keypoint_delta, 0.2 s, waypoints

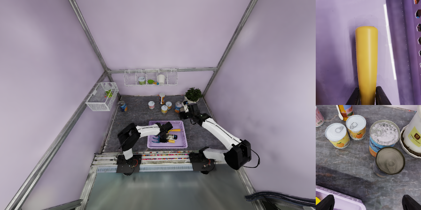R 234 688 465, -19 71 68, 96 -1 27, 88. L 67 849 267, 28 95 -10, -17 -5 -98, 18. Camera 877, -1 77 63, 100 1 0

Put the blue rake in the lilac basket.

R500500500496500499504500501 L506509502513499521508496492
